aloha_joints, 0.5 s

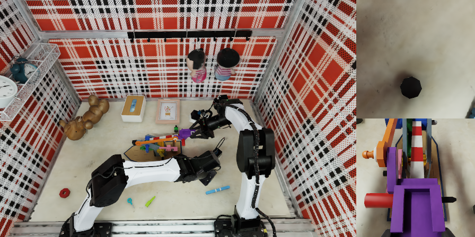R joints 6 113 93 -67 -56 -87, 372 -132 171, -4 82 -56, 100 5 0, 40. L joints -70 124 95 -28 -13 -18, 225 -196 81, 39 -43 -82, -75 -66 0, 42. Camera -133 -64 879, 64 0 -77, -1 -100 -1
[-1.214, 2.170, 1.662, -0.480, -0.222, -0.306, 0.45, 0.098, 1.980, 1.624, -1.171, -0.978, -1.519, 0.42]

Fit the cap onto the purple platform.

[-1.205, 2.195, 1.676, -0.505, -0.215, -0.317, 0.45, 0.098, 1.980, 1.624, -1.171, -0.978, -1.519, 0.00]
